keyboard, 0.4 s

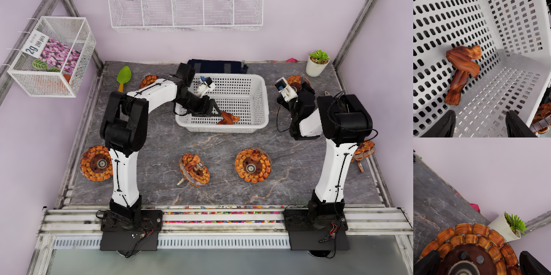R 342 772 703, 8 12 99, 68 -73 3, 80. L 14 775 567, 72 69 0, 62 -65 -43, 52. Camera 872, -1 86 51, 100 2 0

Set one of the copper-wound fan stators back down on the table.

R> a3 f29 s18 k10 q2 L> a21 r19 s15 i3 q3 j6 x1
